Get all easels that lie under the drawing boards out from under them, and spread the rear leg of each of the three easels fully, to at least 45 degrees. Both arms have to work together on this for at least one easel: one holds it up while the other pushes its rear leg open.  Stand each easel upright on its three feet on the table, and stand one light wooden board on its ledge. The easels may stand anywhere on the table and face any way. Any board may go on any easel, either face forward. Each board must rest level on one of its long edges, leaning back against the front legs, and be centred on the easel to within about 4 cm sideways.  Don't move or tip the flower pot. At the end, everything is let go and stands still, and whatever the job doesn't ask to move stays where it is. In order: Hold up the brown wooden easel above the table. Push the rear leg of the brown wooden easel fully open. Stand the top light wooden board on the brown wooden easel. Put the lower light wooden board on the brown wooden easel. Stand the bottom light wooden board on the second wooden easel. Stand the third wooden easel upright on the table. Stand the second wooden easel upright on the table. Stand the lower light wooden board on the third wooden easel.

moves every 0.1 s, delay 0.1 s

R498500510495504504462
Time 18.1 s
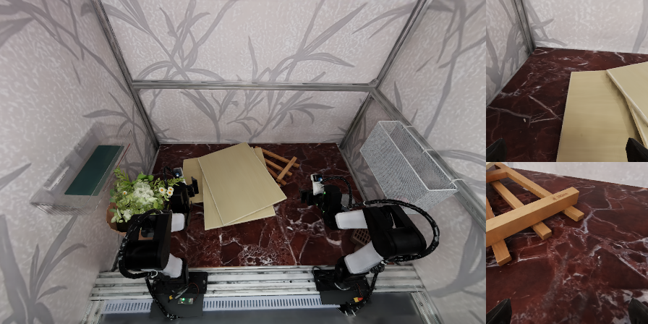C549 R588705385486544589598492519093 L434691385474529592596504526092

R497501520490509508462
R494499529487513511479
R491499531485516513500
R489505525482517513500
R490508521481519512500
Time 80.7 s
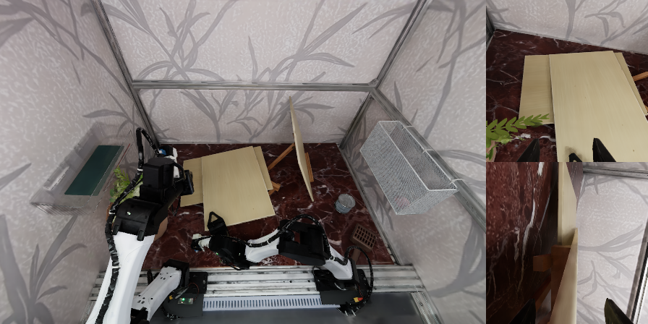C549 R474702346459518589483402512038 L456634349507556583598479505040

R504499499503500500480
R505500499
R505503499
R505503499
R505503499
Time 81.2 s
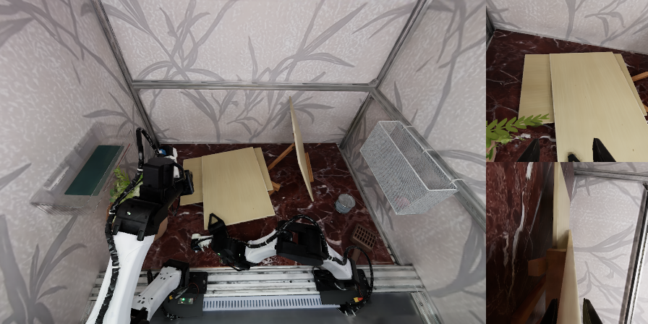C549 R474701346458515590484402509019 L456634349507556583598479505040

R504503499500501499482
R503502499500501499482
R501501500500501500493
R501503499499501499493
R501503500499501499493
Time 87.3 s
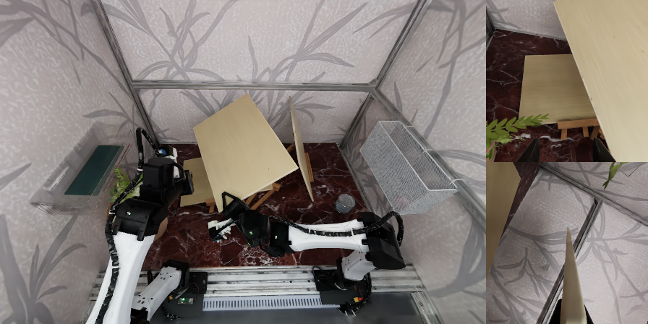C549 R491648342446509584458411483008 L456634349507556583598479505040

R519414495510494528493
R515421495510494526493
R513424494509494526493
R518423496509495528493
R526424496509496530493
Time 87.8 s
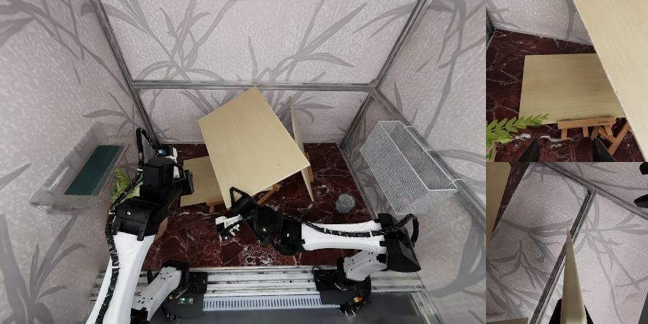C549 R496642343446506584461410481008 L456634349507556583598479505040

R523428496509496529493
R515428496509495529493
R519424496509495531493
R516429495509495530493
R528426496509496533493
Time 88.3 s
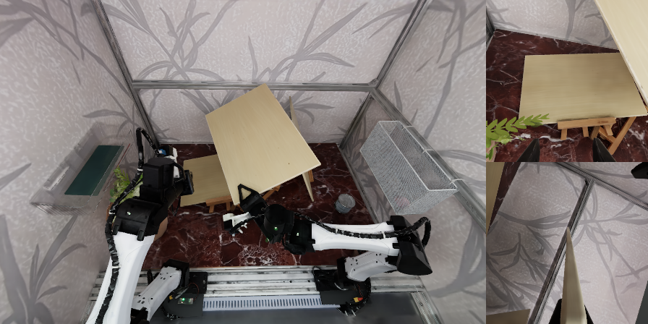C549 R504639344448503585464409482008 L456634349507556583598479505040

R522426495509496533493
R516430494509495531493
R522428495509496534493
R532427496509497536493
R530428496509496535493
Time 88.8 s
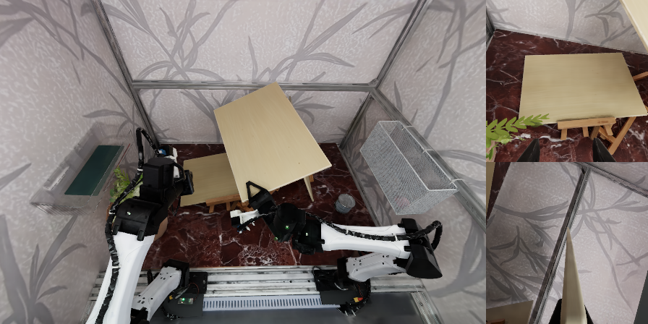C549 R512637345450500587469406483008 L456634349507556583598479505040

R521427495509496534493
R512430493510494531493
R521435493510495533493
R534435494510496536493
R532433494510496535493
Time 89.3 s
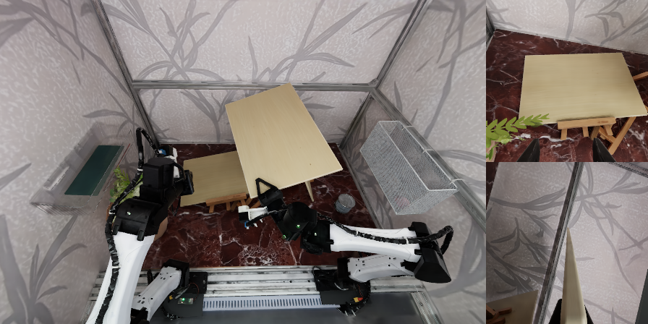C549 R521634346456496589478404485008 L456634349507556583598479505040

R522430493511495533493
R525430493511495535493
R521436492511494532493
R533438493511496535493
R541436493511497539493
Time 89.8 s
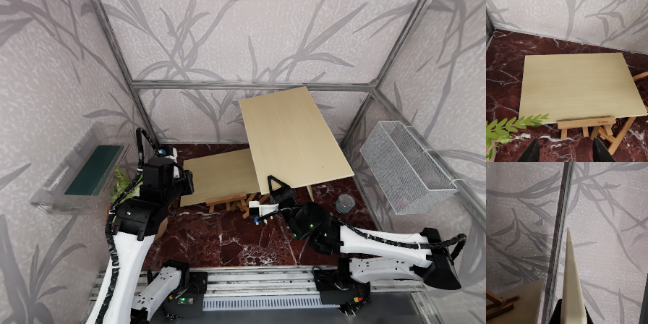C549 R529632348460492591488402486008 L456634349507556583598479505040

R547437493511498541493
R536437492512496537493
R537438492512497538493
R539442491512496540493
R538446491512496538493
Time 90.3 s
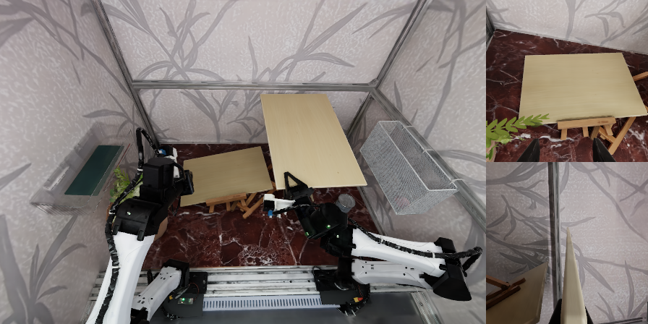C549 R543630349469486594506401487008 L456634349507556583598479505040

R542447492512497541493
R543447493512497544493
R542452494512496547493
R541454495512495548493
R535457497512494549493
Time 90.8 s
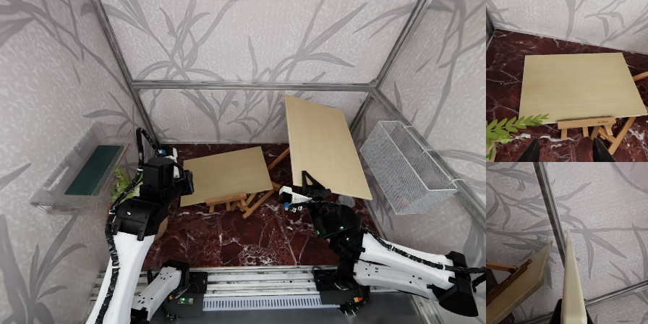C549 R559632352484483597532406488008 L456634349507556583598479505040

R529459498512493549493
R522462500512492548493
R518464501512491548493
R512466502513490546493
R507467503513490543493
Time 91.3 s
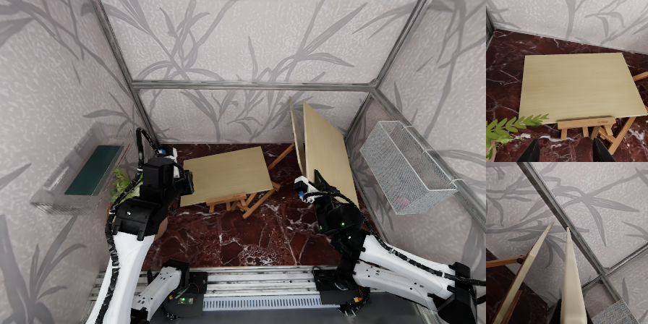C549 R569637357498485599563423489008 L456634349507556583598479505040

R501465502514489538493
R497462500515489534493
R494458499516489531493
R493457498516489528493
R493456498516489527493
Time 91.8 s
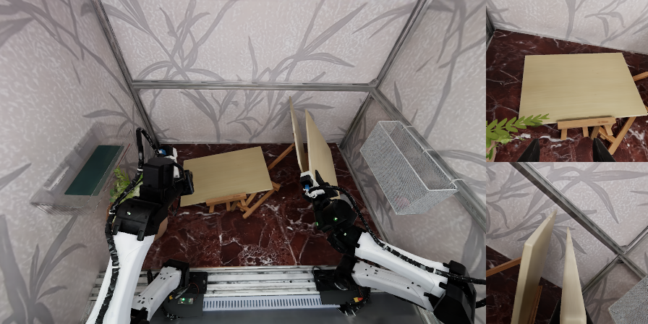C549 R570643361503490599577437492008 L456634349507556583598479505040

R494455498517489526493
R493454498517489526493
R492455499517489525493
R491453497518489522493
R492450495518490520493
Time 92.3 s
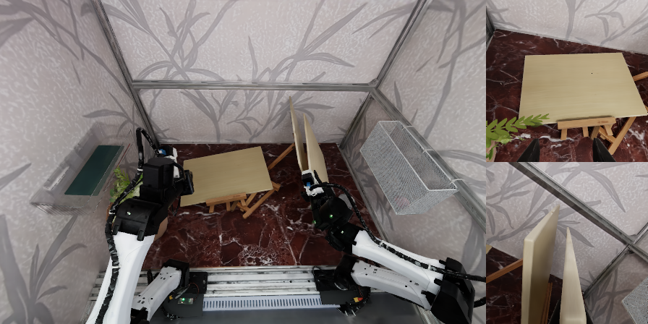C549 R571646363504493600583444493008 L456634349507556583598479505040

R492448493519490519493
R493447493519490518493
R493447493519490518493
R493447493519491518493
R494447493519491517493
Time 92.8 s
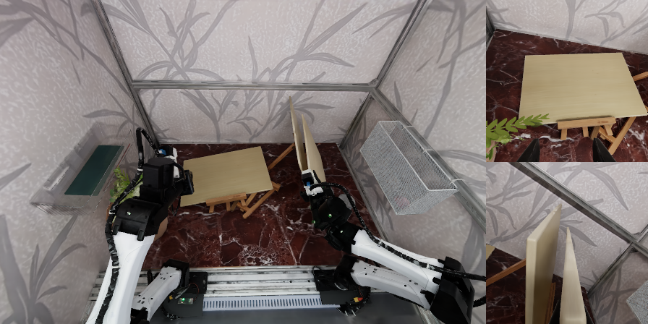C549 R570646363501493600584446495008 L456634349507556583598479505040

R496448493519493517493
R498450493518494516493
R501454493516496515493
R503463494513498513493
R504473495510499511493
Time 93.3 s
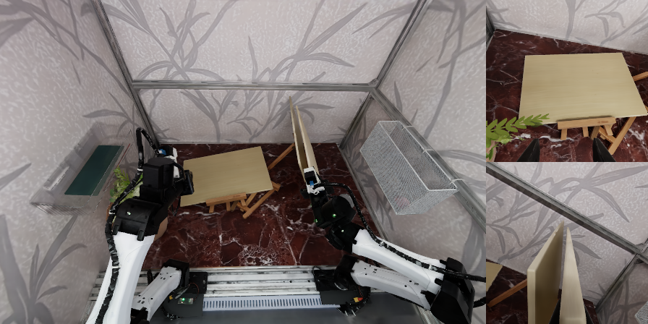C549 R568638363496484599588453496008 L456634349507556583598479505040

R504482496508500508493
R503487497506500506493
R503490498505500505493
R502494499503500503493
R501498499
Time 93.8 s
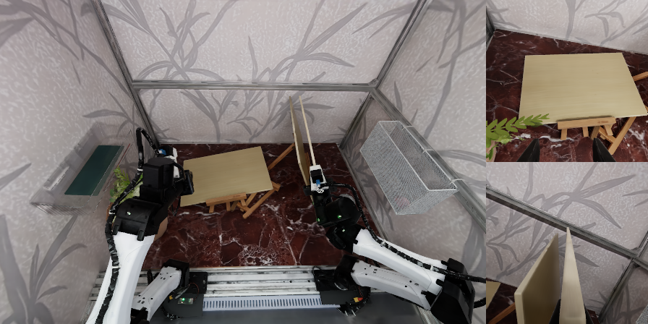C549 R569633362498477597591460493008 L456634349507556583598479505040

hold
R499503500
R499504500
R499504500
R499504500
R499504500
R499504500
R499504500
R499504500
R499504500
R499503500
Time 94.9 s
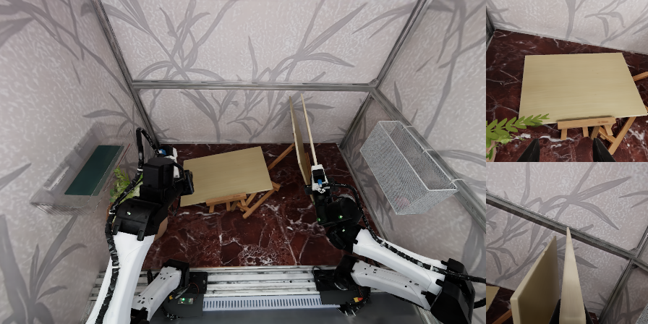C549 R569633362498477597592461492008 L456634349507556583598479505040

R499502500
hold
hold
R493510504500500501493
R487519507501499502493
R485524508502499503493
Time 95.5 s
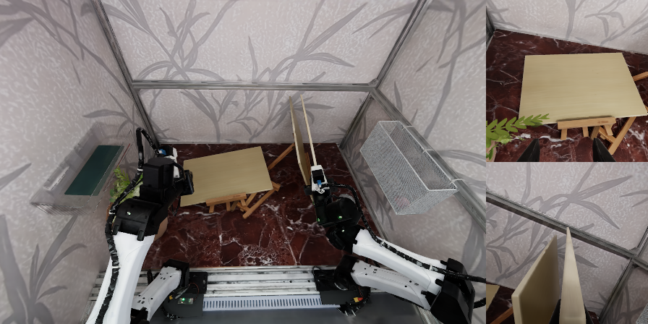C549 R568635363498477597591460493008 L456634349507556583598479505040

R486521506503499505493
R494507501505499507493
R500496498506500508493
R505497497505500507493
R505501497504500506493
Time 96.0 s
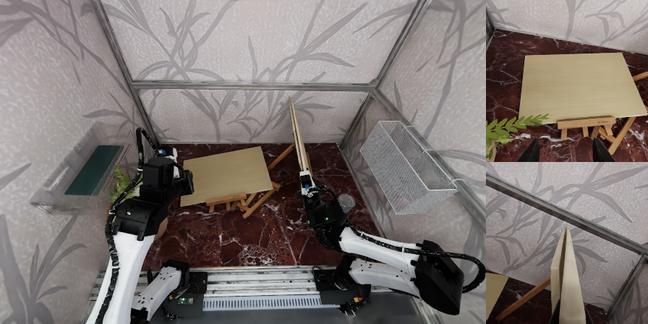C549 R564644365496478597591460494008 L456634349507556583598479505040

R506507499503500504493
R505510499502500503493
R503507500502500503493
R502505500502500503493
R502506501
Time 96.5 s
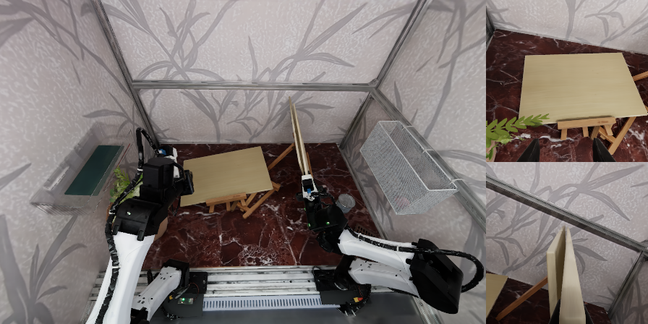C549 R565647364497476597592461494008 L456634349507556583598479505040

R503508501
R502508501
R500510502500499500493
R497512502499500498493
R497512502
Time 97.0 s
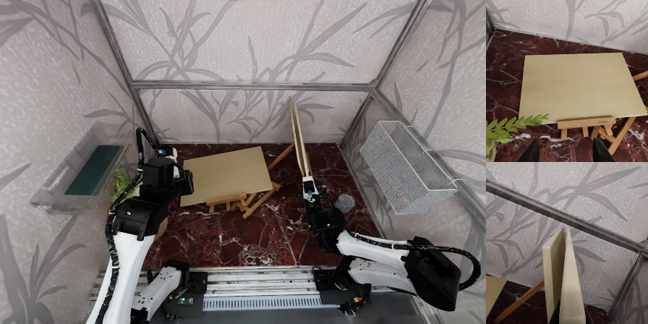C549 R566648364496474596592462493008 L456634349507556583598479505040

R497511502
R500510502
R500510502
R500510502
R500510502
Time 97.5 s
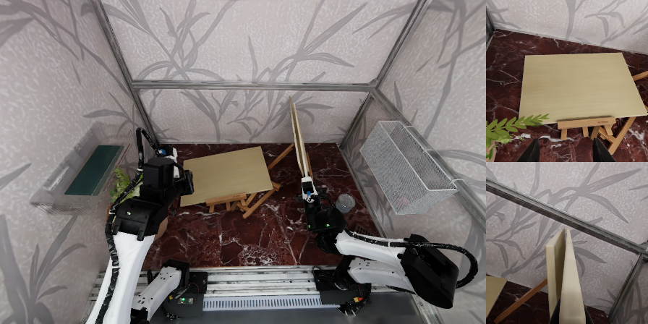C549 R565649364496473596592461493008 L456634349507556583598479505040

R500509502497501499493
R501509502497501499493
R500509502497501499493
R501508502497501499493
R500508502497501499493
